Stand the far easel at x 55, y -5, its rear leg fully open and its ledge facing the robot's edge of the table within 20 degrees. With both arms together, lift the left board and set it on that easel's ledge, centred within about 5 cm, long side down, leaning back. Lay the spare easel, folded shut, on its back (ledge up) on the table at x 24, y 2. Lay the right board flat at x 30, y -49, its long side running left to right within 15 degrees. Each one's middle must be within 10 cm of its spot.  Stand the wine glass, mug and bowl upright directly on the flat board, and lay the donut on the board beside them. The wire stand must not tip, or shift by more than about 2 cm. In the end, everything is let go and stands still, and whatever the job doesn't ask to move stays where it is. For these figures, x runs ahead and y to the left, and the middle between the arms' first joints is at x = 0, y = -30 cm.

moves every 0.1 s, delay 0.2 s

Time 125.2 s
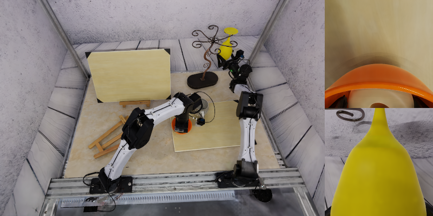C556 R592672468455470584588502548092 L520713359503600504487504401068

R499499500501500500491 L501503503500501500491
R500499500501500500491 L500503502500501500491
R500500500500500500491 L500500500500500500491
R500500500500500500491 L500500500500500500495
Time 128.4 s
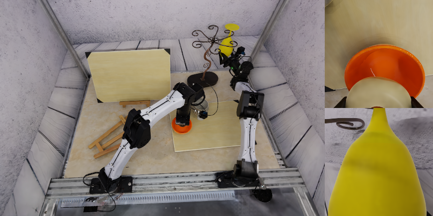C556 R591667469454470584587502548074 L521698360503600505486505401059

R501502499 L501498500
R500502499 L501498500
R500502499 L501498501
R500503500 L501498501
R500504500 L501498500
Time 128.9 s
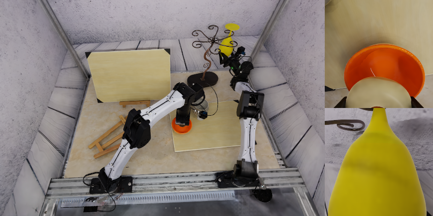C556 R591667468455469584588502548074 L520698360503600505486505401059

R500504500
R500505500
R500505501
R500505501
R503508499498501500500 L511498492501508498500
R506511497497501499500 L522498484502515496500
R505509497 L531498478503522494500
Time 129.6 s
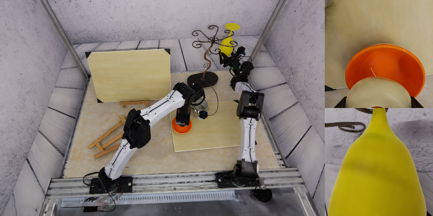C556 R591667468455469584588502548074 L521698361503600505486505401059

R504498497 L537498473503525493500
R503488495 L539500472502522494500
R503487493 L538503473501517495500
R502487493 L529503482500510496500
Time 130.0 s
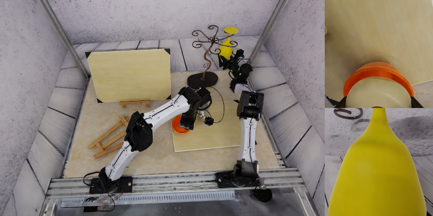C556 R592672468455473585588504548074 L530697353508599507465509407059

R502487493503500499500 L528514482499505498500
R501488492503500499500 L529523479497502500500
R501489493 L524522483497500500500
R500488492503500499500 L520528484497501502500
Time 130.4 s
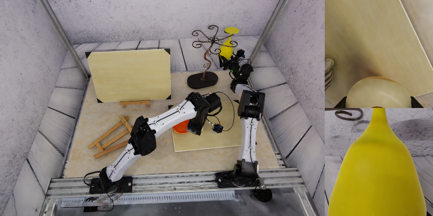C556 R592672467455473585588504548074 L539696348513599509457514411059

R499487492503500498500 L515531485496503504500
R498487491503500498500 L512540491496506505500
R497486491503500498500 L505549494496508508500
R495487492503500499500 L499546495496507507500
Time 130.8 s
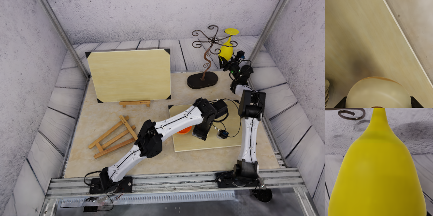C556 R592672465455473585588505547074 L546702344512599508454513412059

R494488493503500499500 L500537496497505504500
R494488494503500499500 L501527496498503502500
R493488495503500498500 L503522497
R491488495503500498500 L503519497
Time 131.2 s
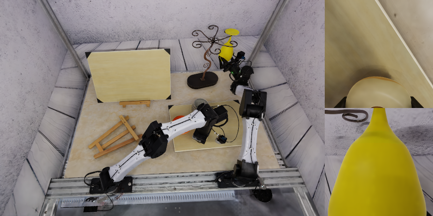C556 R592672463456473585588505547074 L546713344506600505449507414059

R489488496503500498500 L502519497
R490488497503499498500 L500518496
R490488498503499498500 L500515496
R492489498503499498500 L499515495
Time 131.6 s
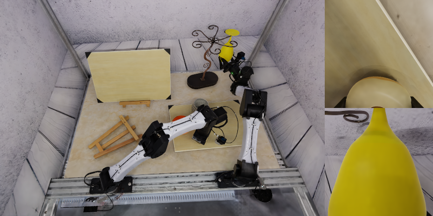C556 R591672462456473586588505547074 L546716344507600505449508414059

R493490498503499498500 L499513495
R493490498503499498500 L500511496498502501521
R494490498503499498500 L500509496498502501521
R494491499503499498500 L500509496498501501514
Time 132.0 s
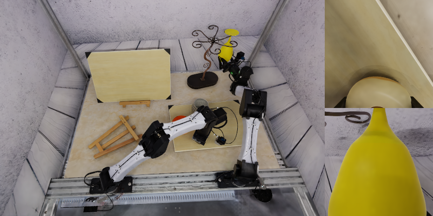C556 R591671462456473586588505547074 L546717344506600505449508415063

R495493499 L499509495
R497496499 L499509496
L499508496
L500505498
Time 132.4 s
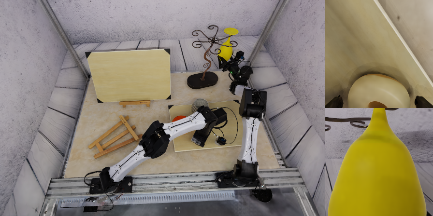C556 R589669461455471585588502547074 L547718344507600505448508415079

L500503499
hold
hold
L500488501501498498500
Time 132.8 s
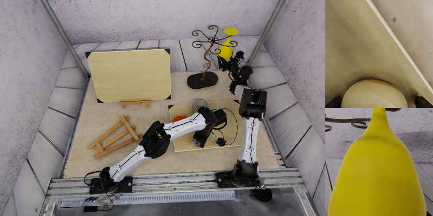C556 R589669461455471585588502547074 L546719343506600503448506415079

L500479501501496497500
L500473501502495496500
L501473501502495496500
L501468501502495495500
L502464501502495494500
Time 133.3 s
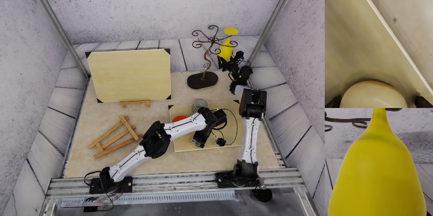C556 R589669461455471584588502548074 L546720343506600503449505414079

L502461501502495494500
L502460501503495494500
L502461502503495494500
L502461502503496493500
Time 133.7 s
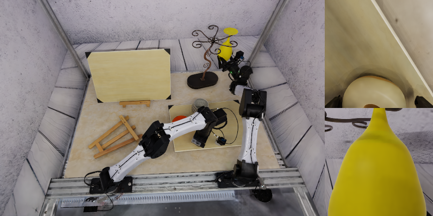C556 R589669461455471584588502548074 L546717343506600503452506412079

L503460503503496493500
L503462502503496493500
L502467502503496494500
L502470502503497495500
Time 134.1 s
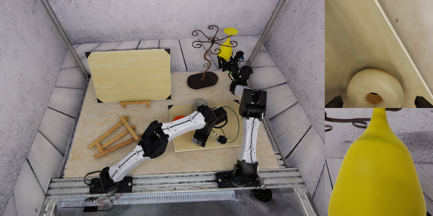C556 R589669461455471584588502548074 L546714343508600504454507412079

L502472502502498495500
L502473502502498495500
L502473502503498495500
L503475502503498495500
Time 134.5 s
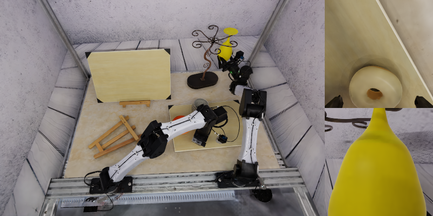C556 R589669461455471584588502548074 L546713343508600504455507411079

L502480502502499496500
L501492502
L500502501
L499507501
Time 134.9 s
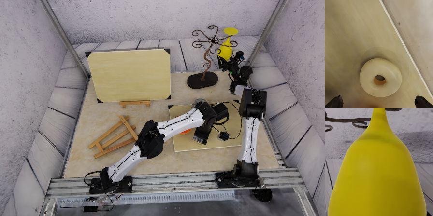C556 R589669461455471584588502548074 L547705343513599507457512411079

L499507501
L499507501
L500507501
L500506500
L500506500
L500506501
L500506501
L500505500
L499504500
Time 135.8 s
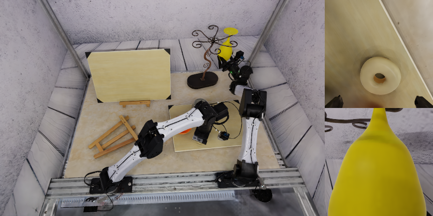C556 R589669461455471584588502548074 L547705343513599507457512410079

L499502500
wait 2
R500500501500500497500 L489490498499498499500
R499498502501500494500 L479480496497496499500
R498498503501500492500 L473468494496494497500
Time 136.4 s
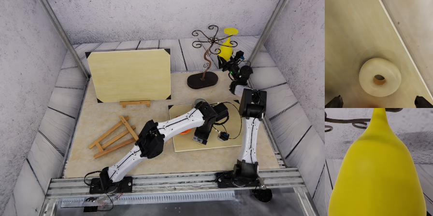C556 R589669461455471584588502548074 L547706343512599506457511410079

R496499502502500492500 L471453497497493493500
R495502502501500492500 L467450498497491490500
R494504502501500492500 L465457497496491491500
R494504503501500492500 L463467496496491492500
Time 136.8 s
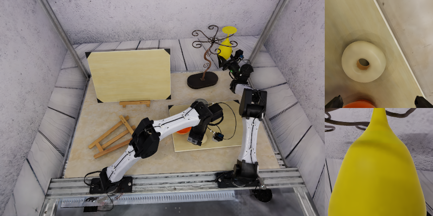C556 R588667462453471583588495548074 L537703340509600503460506408079

R494503503501500492500 L464473496496492493500
R494504503501500493500 L463477495497492493500
R493507504500500493500 L463477495497491492500
R492508505500500493500 L462477495498490492500
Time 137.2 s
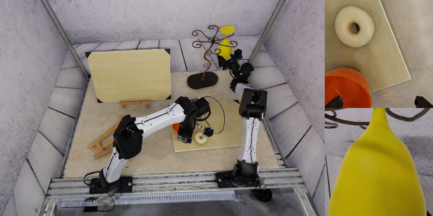C556 R588666462452472583587488547074 L524696339511599500469504405079

R492509506499499494500 L463478496498490492500
R492511505499499496500 L462481496498490493500
R492514504498499498500 L461483496498490493500
R493519504496499499500 L461485495498490494500
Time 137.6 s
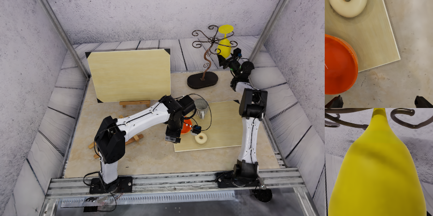C556 R587664463451472582587481546074 L510692338514599499479503402079

R494520509496501498500 L461486495498489494500
R495521514497503498500 L460487495498488494500
R496520517498504498500 L460489495498487494500
R499526519497506499500 L459490494498486494500
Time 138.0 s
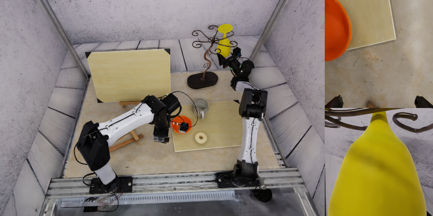C556 R587662464450473582587478545074 L496690337517599500490501401079

R502536521494508499500 L459490494499485494500
R503537521493509500500 L461491493499486494500
R504536523492511501500 L475493493499490495500
R504534524492512501500 L489494493498495496500
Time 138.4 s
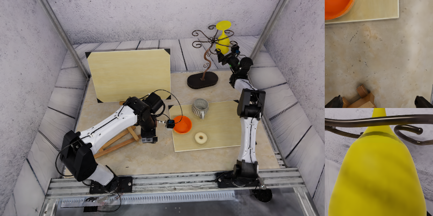C556 R586660467453471583588474541074 L482688336519598502505501400079

R505534524491513502500 L499497493498499497500
R506535523491513503500 L500498493498500498500
R508536520490512504500 L500498493
R510535518489510504500 L500498494
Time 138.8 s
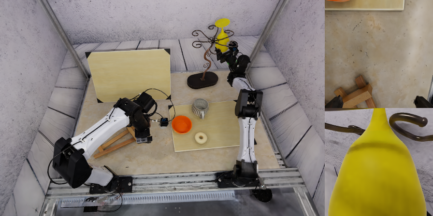C556 R586660472461473588591475533074 L477687336521598504512501401079

R509535514490507504500 L500498494
R507534510492505503500 L500498495
R504534508493503502500 L500498497
R502534507494502501500 L499498499
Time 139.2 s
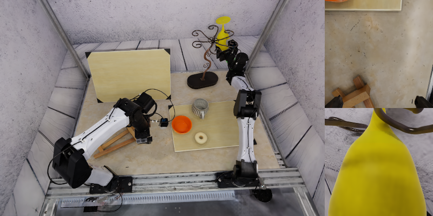C556 R588660475469476592594479526074 L477687334522598502512500401079

R505533505493501504500
R508531503493501507500
R511528501493500510500
R514525499492500512500
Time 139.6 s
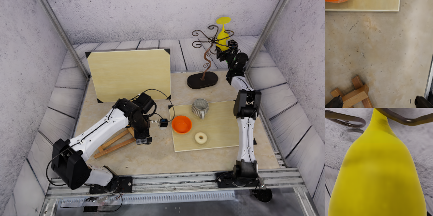C556 R588662476470478593595480526074 L477686334523597502512499401079

R516523498493499512500
R519517496494499512500
R523508494496498511500
R523506493497497511500
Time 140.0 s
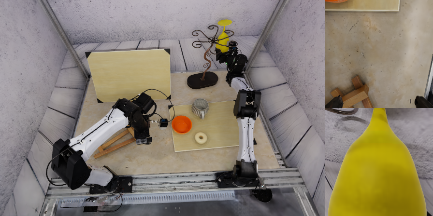C556 R590666476471481594596491527074 L477686334523597502512499401079

R521502489501495510500
R520501485503493508500
R516501477505491506500
R514501471506491504500
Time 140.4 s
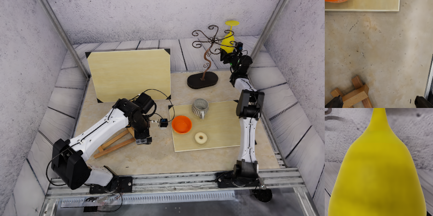C556 R597668475472481594596500528074 L477686334523597502512499401079

R510497465506492503500
R506482464509493501500
R502465466512494499500
R501457469513496498500
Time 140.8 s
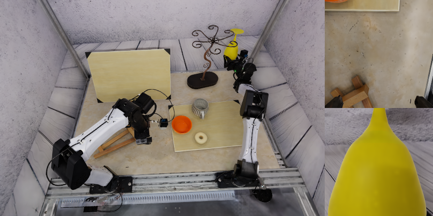C556 R604679467468483593594508534074 L477686334523597502512499401079

R500461472512497498500
R500470476509498498500
R501477479508498498500
R502482482506498499500
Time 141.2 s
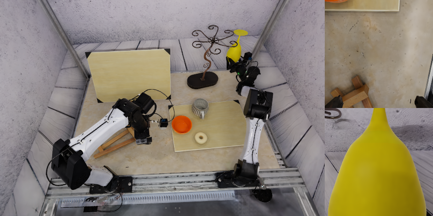C556 R604673462466477591593506537074 L477686334523597502512499401079

R503483483505499499500
R504483483504499500500
R503482482505499499500
R502481485505499499500
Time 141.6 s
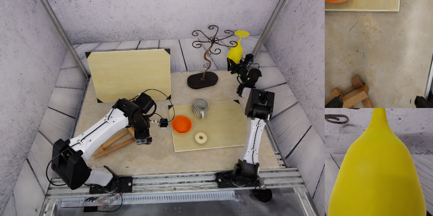C556 R605672458464475590593504538074 L477686334523597502512499401079

R502481488505499499500
R501483491504500500500
R501485492503500500500
R501485492
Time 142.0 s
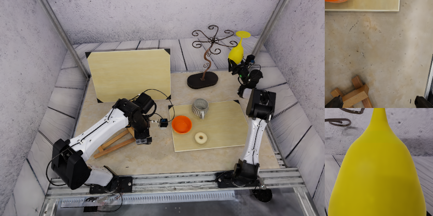C556 R605671456464474590592503538074 L477686334523597502512499401079

R502485492503500500500
R502485493503500499500
R502489495
R501497498
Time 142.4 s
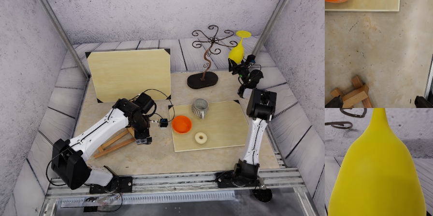C556 R605669455464473589592503538074 L477686334523597502512499401079

R500504500
R499508501
R499507502
R499506502
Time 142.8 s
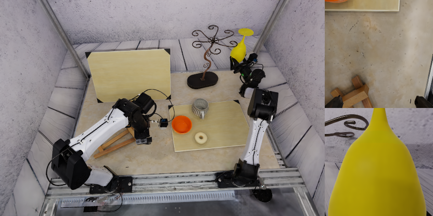C556 R606666454464470588593501538074 L477686334523597502512499401079

R500506502
R500505502
R500505502
R500505502
R500505502
R503504487495500504500
R505503472491499507500
R504499472493499507500
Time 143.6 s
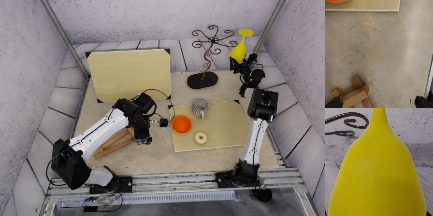C556 R606667454464471589592502538074 L477686334523597502512499401079

R505480473494498509500
R503471474493498511500
R498475470488496515500
R497479470485495517500
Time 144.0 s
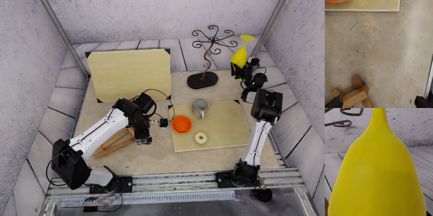C556 R607671445466481592591517538074 L477686334523597502512499401079

R497483472483495518500
R497490472481495519500
R495494473480496520500
R493495473480496520500
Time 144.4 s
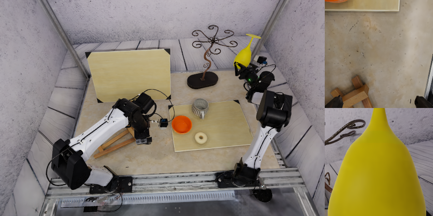C556 R607664436465490593586537536074 L477686334523597502512499401079

R492495473480496521500
R491495472480496521500
R490495472480496521500
R489496472480497521500
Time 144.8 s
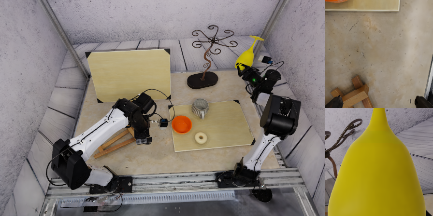C556 R606663429463501593577556530074 L477686334523597502512499401079

R487497472480497521500
R486498471480497522500
R486499471480497522500
R486499471480497522500
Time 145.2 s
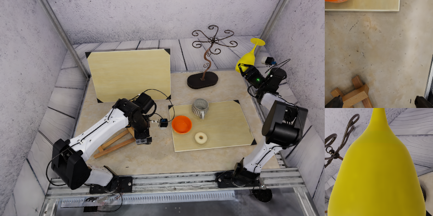C556 R603660420460513591562577517074 L477686334523597502512499401079

R485500472480498522500
R484500471480498522500
R483501471480498522500
R482501471480498522500
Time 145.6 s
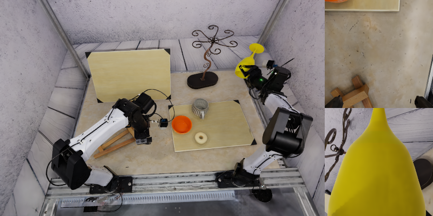C556 R601659413456520587547588503074 L477686334523597502512499401079

R482502471480498522500
R482501472480498522500
R481500472480498522500
R481499473481499521500
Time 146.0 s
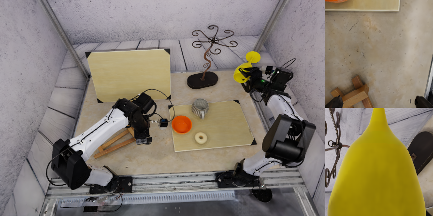C556 R596659405451529582529594484074 L477686334523597502512499401079

R481497473481499521500
R481495474482499521500
R480495474482499521500
R481495475482499521500
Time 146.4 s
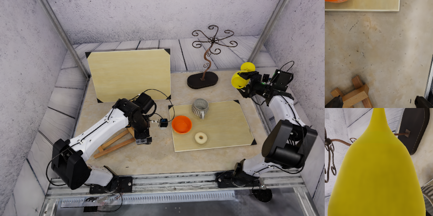C556 R592661397446536576510593464074 L477686334523597502512499401079

R481494475483500520500
R480494476483500520500
R480495476483500520500
R480497476482500521500
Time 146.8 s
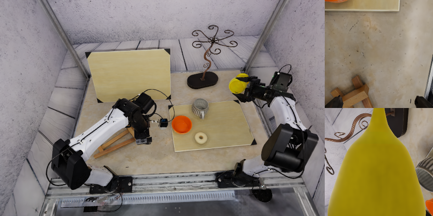C556 R588663390440540569492583445074 L477686334523597502512499401079

R481500476481500521500
R480502476481500522500
R480504476480501522500
R480506476480501522500
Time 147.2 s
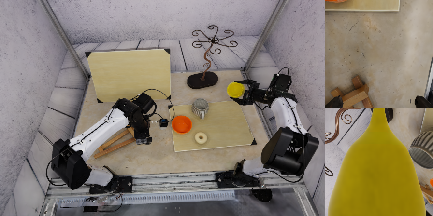C556 R584664384435542563477569431074 L477686334523597502512499401079

R480508476479501522500
R480509476479501522500
R481509477479501521500
R481509477479502521500
